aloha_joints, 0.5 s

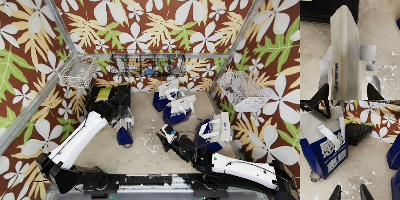R joints 64 53 28 12 23 4, 199 -29 228, 72 65 -23, 67 -74 2, 27. L joints -30 80 84 -66 -21 -34, 313 199 259, 56 9 -82, 16 -99 0, 52. Camera -97 26 839, 66 0 -75, -1 -100 -1
[-0.522, 1.389, 1.472, -1.153, -0.360, -0.591, 0.55, 1.111, 0.929, 0.488, 0.203, 0.400, 0.065, 0.29]

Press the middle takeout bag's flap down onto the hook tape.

[-0.530, 1.401, 1.640, -1.302, -0.371, -0.592, 0.55, 1.111, 0.929, 0.488, 0.203, 0.400, 0.065, 0.29]
